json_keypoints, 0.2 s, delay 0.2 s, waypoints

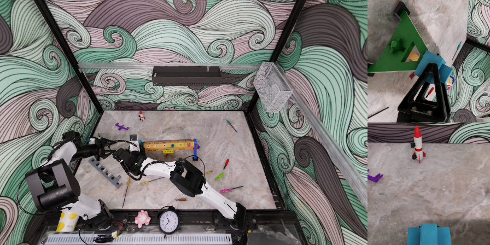R 370 200 118, 94 7 -33, 7 -100 -1, 31. L 319 310 168, 48 -73 -49, 50 -23 84, 51. Camera -134 -53 896, 65 -1 -76, 0 -100 1
{"right": {"points": [257.1, 191.9, 157.7, 368.2, 225.2, 117.8, 371.6, 174.5, 117.2]}, "left": {"points": [261.8, 397.7, 226.7, 337.2, 302.1, 197.7, 301.7, 318.7, 138.1]}}

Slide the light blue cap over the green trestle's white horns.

{"right": {"points": [260.0, 189.0, 152.5, 371.9, 205.7, 111.3, 373.1, 185.7, 111.4]}, "left": {"points": [262.2, 397.7, 226.6, 337.3, 301.6, 198.1, 301.5, 318.2, 138.2]}}
